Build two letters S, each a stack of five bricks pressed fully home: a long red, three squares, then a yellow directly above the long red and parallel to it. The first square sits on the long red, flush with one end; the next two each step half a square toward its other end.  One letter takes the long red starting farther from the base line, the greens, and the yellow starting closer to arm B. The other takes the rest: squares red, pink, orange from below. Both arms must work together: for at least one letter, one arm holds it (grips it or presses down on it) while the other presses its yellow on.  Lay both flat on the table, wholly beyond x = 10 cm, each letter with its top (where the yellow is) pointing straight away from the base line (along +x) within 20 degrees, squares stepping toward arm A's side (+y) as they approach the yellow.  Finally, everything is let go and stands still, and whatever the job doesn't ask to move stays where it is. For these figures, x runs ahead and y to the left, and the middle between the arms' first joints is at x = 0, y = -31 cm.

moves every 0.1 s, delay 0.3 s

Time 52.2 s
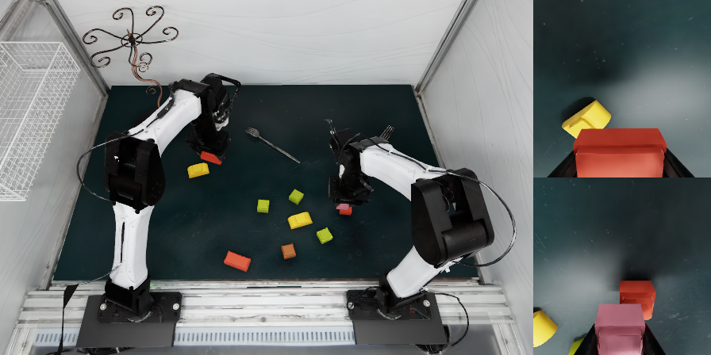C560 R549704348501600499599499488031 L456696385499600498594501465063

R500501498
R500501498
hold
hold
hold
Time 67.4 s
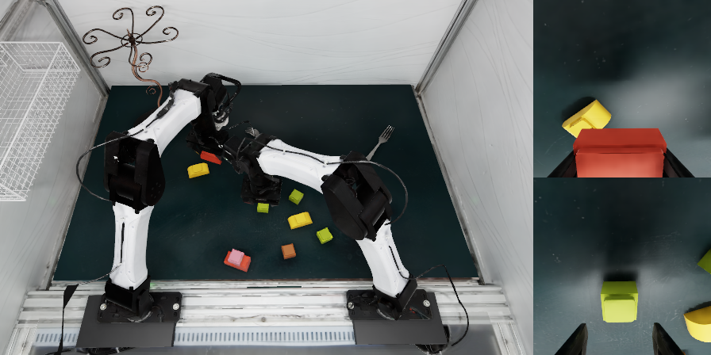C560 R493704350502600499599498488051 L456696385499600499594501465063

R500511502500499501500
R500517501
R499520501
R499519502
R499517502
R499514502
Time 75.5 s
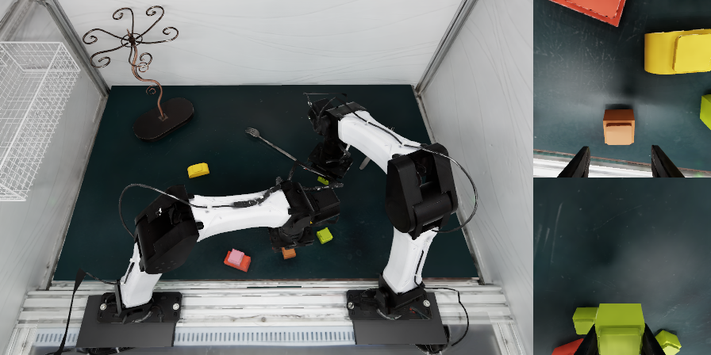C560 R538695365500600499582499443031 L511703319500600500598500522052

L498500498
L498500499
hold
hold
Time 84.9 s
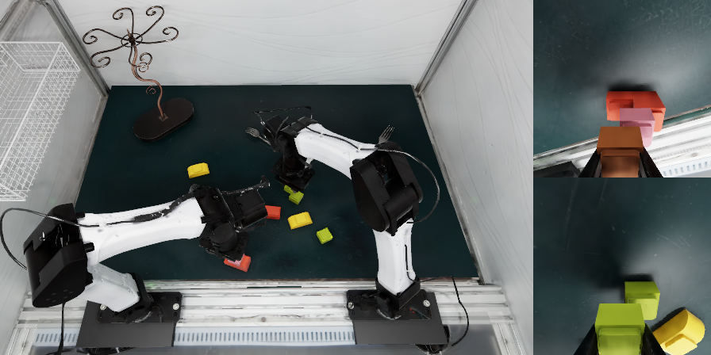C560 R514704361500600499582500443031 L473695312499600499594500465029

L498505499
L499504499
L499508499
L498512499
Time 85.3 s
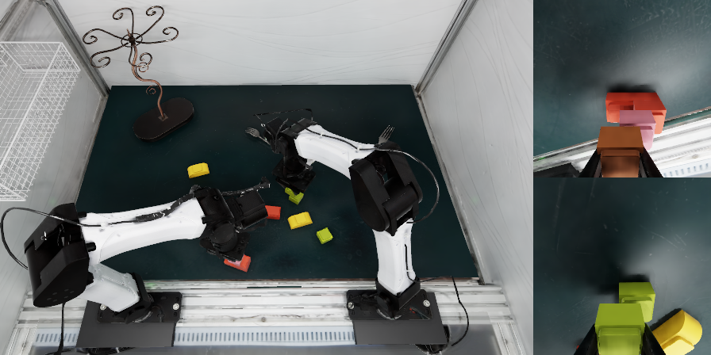C560 R514704360501600499582499442031 L473696312499600499594500465029

L498512498
L499511498
L500506498
L502499498
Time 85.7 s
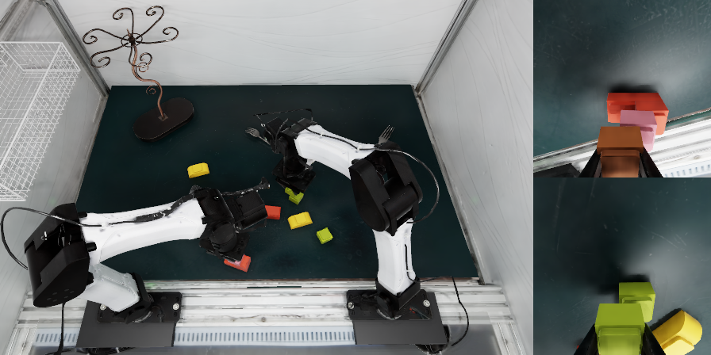C560 R514704360501600499582499442031 L472697312498600500594501465029

L503499498
L504499497
L504499498
L505499498
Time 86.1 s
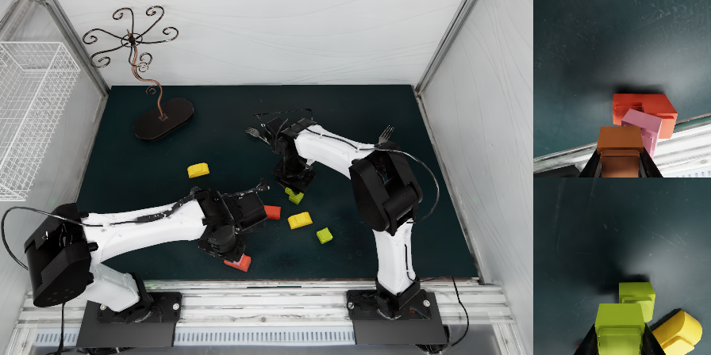C560 R514704360501600499582499442031 L471697312497600500594503465029

L505499498
L505499498
L504499498
L504499499
L504499498
L503499498
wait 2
L500499502
L500499502
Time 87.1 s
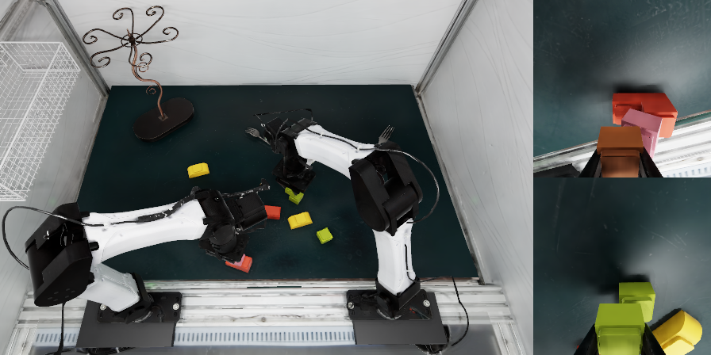C560 R514704360501600499582499442031 L472697311498600498594501465029

hold
hold
hold
R499501500 L499491501
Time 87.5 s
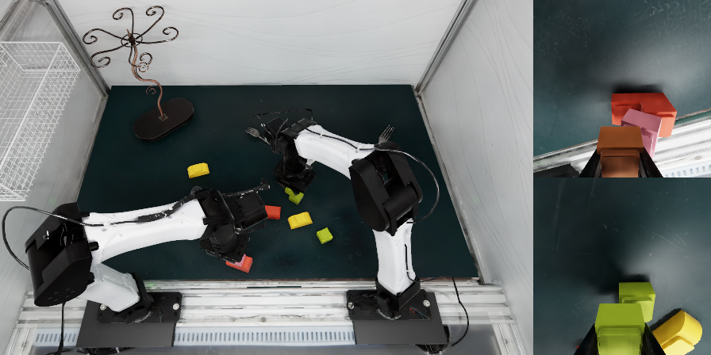C560 R514704360501600499582499442031 L473697311499600498594500465029

R499502499 L499483501
R499502500 L502476498
L501473494
L497479493
L493485493499500503490
L490495495499499503490
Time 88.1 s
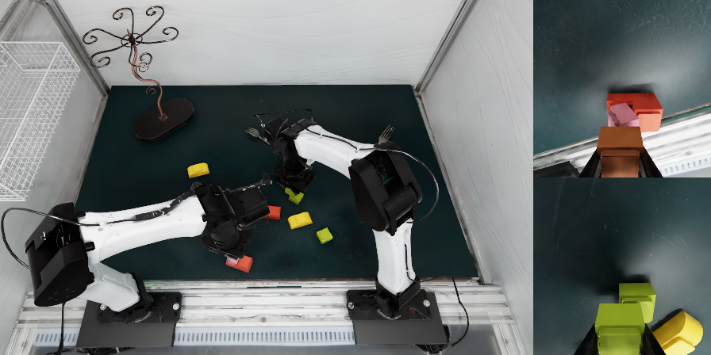C560 R514704360501600499582499442031 L476692312501600499594499465029

L490502497
L492506498
L492510499
L492511498
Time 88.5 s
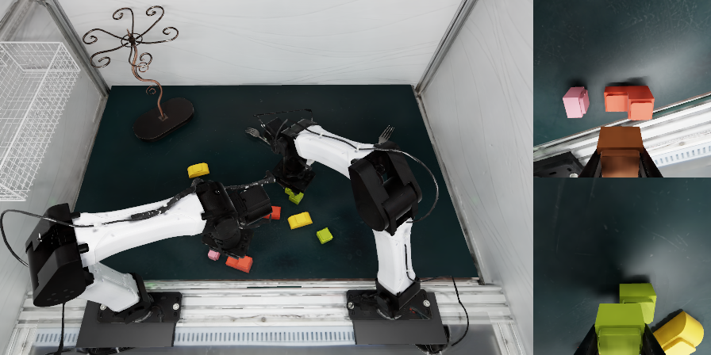C560 R514705360501600499582499442031 L476689311500600499594499465029

L493510499
L494507499
L494505499
L493504499
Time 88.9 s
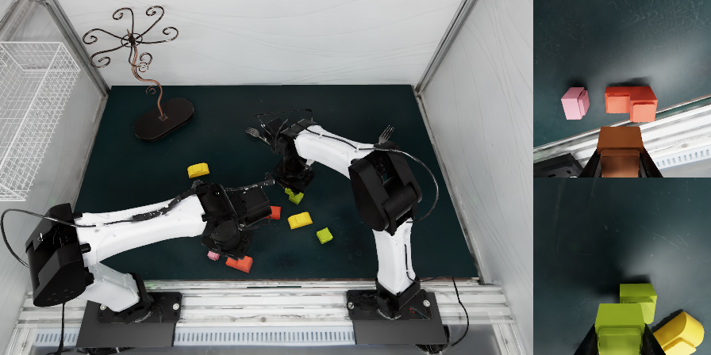C560 R514705360501600499582499442031 L475691311500600499594500465029

L493504498
L492504498
L493503499
L496500500
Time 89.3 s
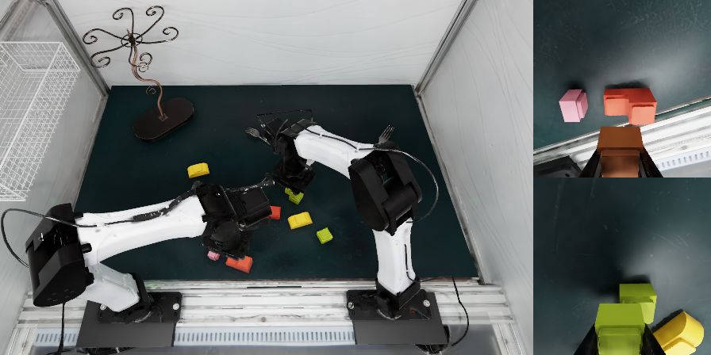C560 R514705360501600499582499442031 L475692311500600499594499465029

L498499501
L499498500
hold
hold
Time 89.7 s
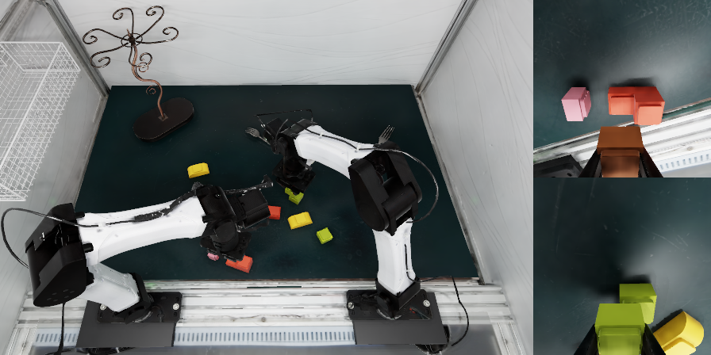C560 R514705360501600499582499442031 L474693311499600498594500465029

hold
hold
R499501499500498500490 L499503500
R499502499 L500505501
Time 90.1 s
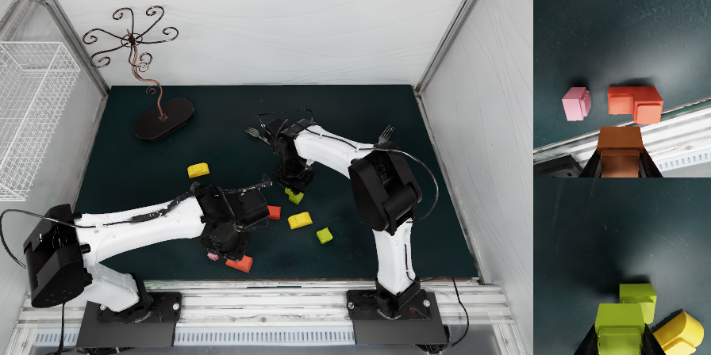C560 R514705360501600499582499442031 L474693311499600499594500465029

R499502499 L501506501
R499502500 L502506501
R500503501 L503505501
R500503501 L502504501
R500503500 L503503502
R500503501 L503503501
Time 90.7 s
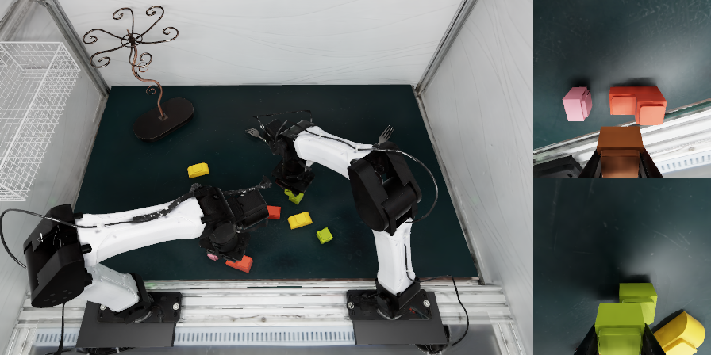C560 R514705360501600499582499443031 L473694311499600499594501465029

R500503501 L503503501
R500504501 L502503501
R500511501 L501503501
R500518501 L501502500
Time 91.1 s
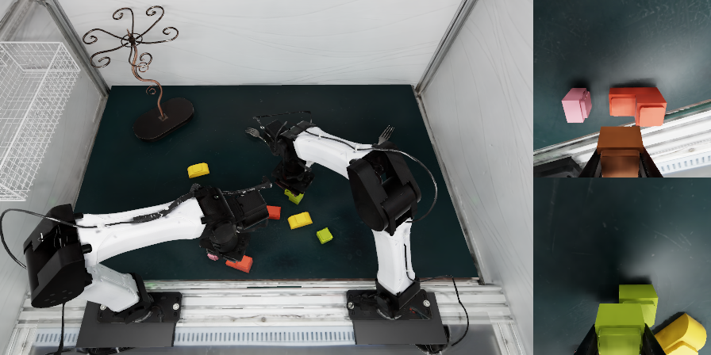C560 R514706360501600499582499443031 L474694311500600499594500465029

R500518500
R500517498
R500506498
R501499498
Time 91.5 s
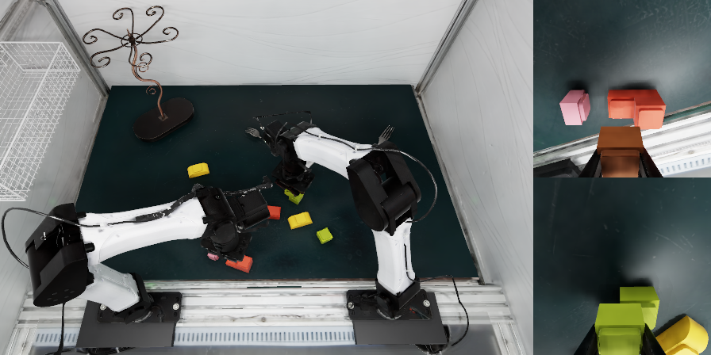C560 R514707360501600500582499443031 L474694311499600499594501465029

R501499498
hold
hold
hold
L501501499500499500490
L501502498
L501502498
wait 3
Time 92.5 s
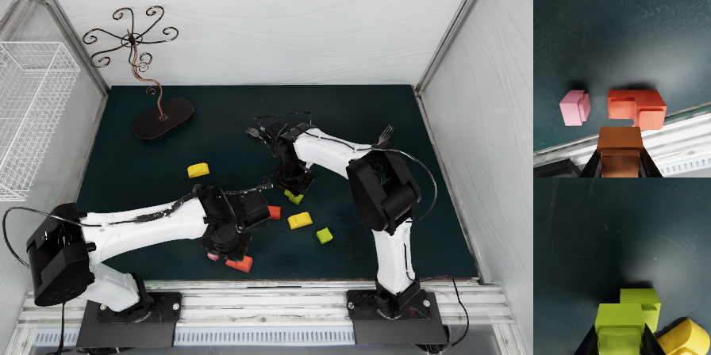C560 R514707360501600500582499443031 L474695311499600499594501466029

hold
hold
hold
hold
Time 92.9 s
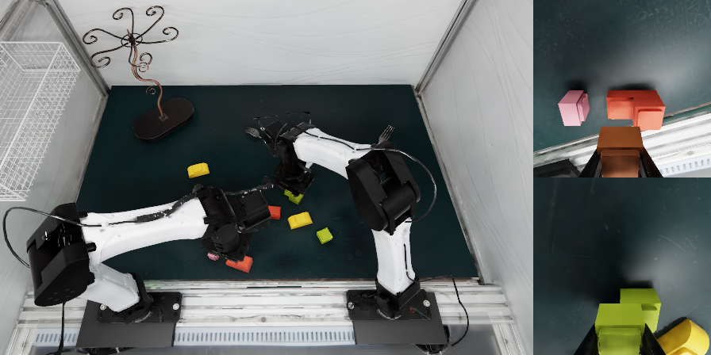C560 R514707360501600499583499444031 L474695311499600499594500466029

L500501499500499500490
L500502499
L500502500
L500502500
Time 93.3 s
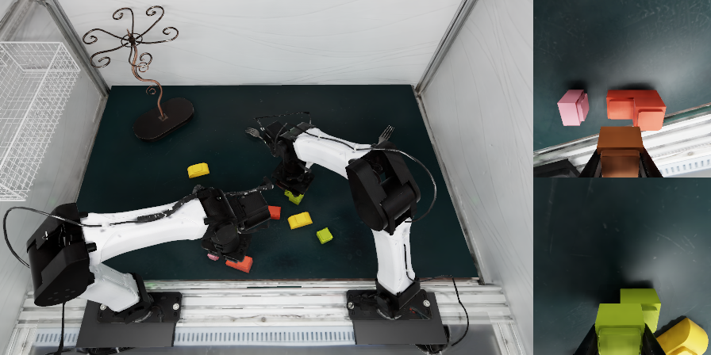C560 R514707360501600499583499444031 L474695311499600499594501467029

L501502501
L500503501
L500503501
L500502500
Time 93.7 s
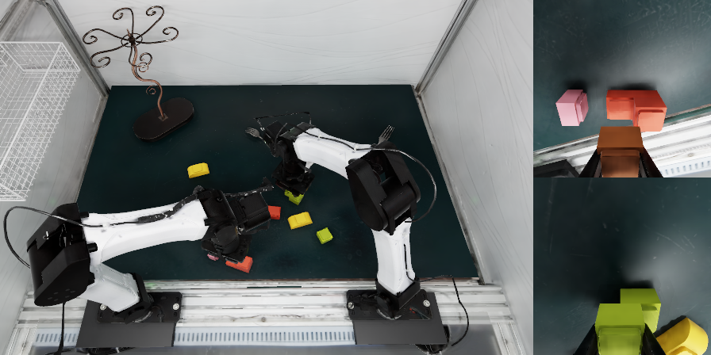C560 R514707360501600499583499444031 L474696311499600499594501467029

L500502501
L500502501
L500503501
L500506501
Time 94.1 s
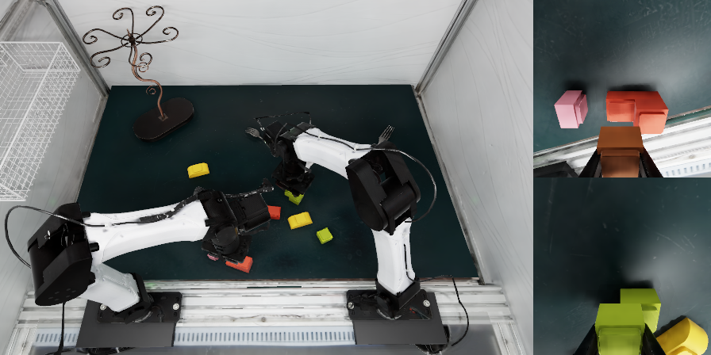C560 R514707360501600499583499444031 L474697311499600499594501467029

L500509501
L501508501
L501504501
L502496502
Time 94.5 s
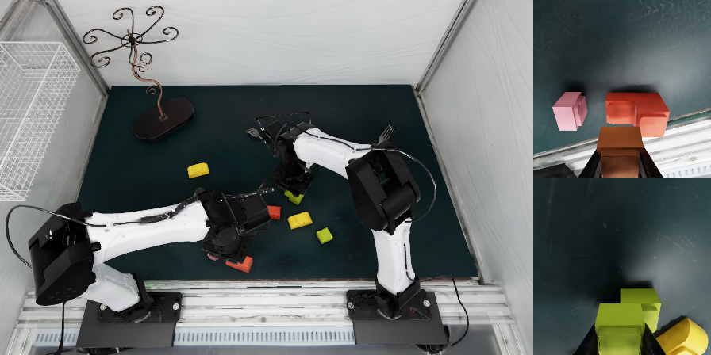C560 R514707360501600499583499444031 L474698310499600499594501467029

L501491501
L501491501
L501491501
L502492502
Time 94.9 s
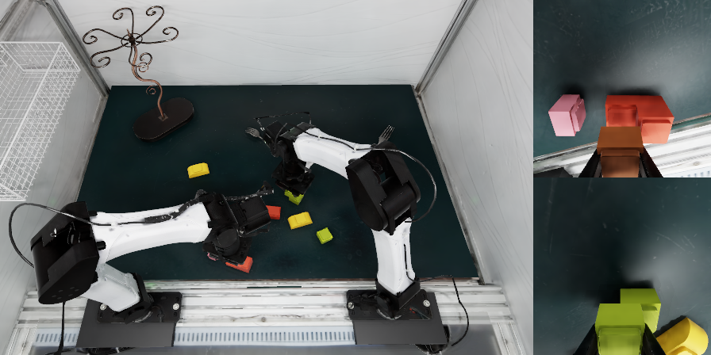C560 R514707360501600499583499444031 L474699310498600498594501467029

L503492502
L503492502
L503492502
L502494501
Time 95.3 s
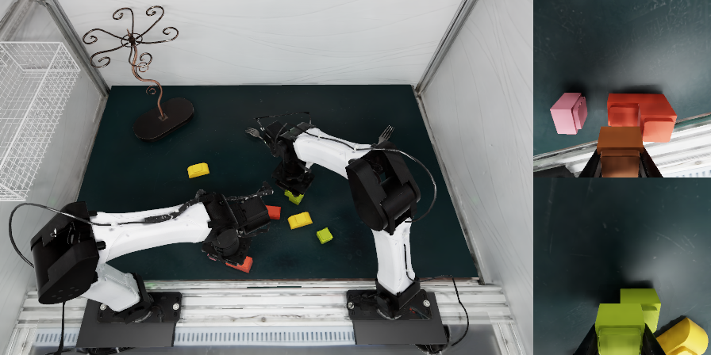C560 R514707360501600499583499444031 L473699310497600498594502467029

L501496501
L500498500
hold
hold
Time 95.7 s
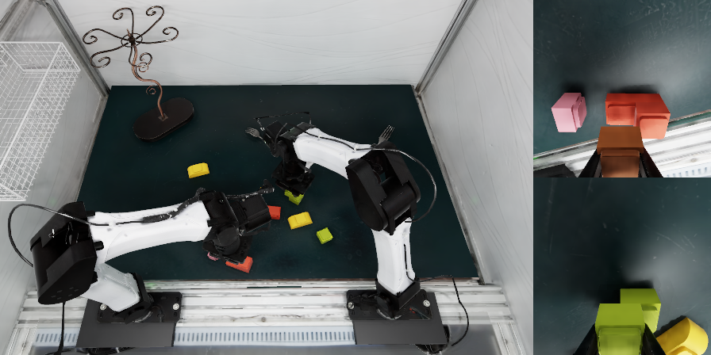C560 R514707360501600499583499444031 L474698311498600499594501467029

hold
hold
hold
L499490501
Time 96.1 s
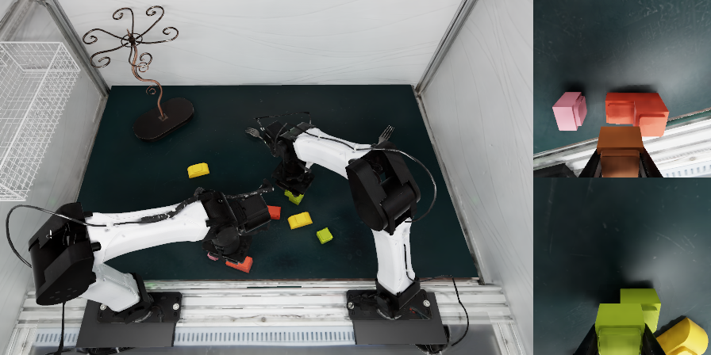C560 R514707360501600499583499444031 L474697311499600499594501467029

L498479501
L479479508
L460485514
L434499521
L420512521498505504490
L417518521497508504490
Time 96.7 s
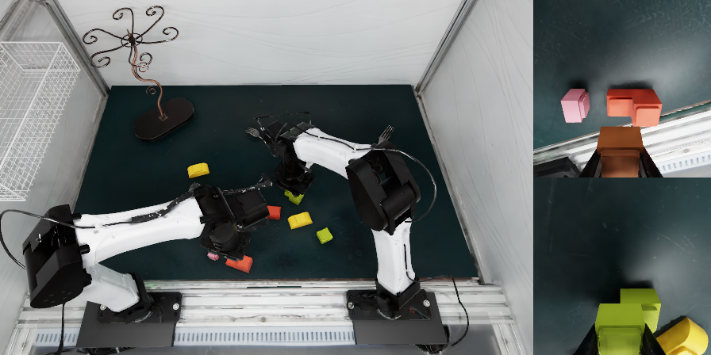C560 R514707360501600499583499444031 L471691314502600501595498469029

L419518522498511503490
L425517523498513502490
L430517522499515501490
L449526517499516500490
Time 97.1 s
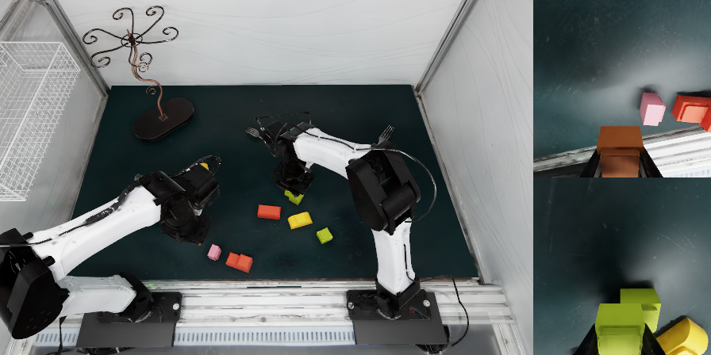C560 R514707360501600499583499444031 L441694324500600499597500477029

L466535513500516499490
L486541507499514499490
L496539506501511498490
L501531507502507498490
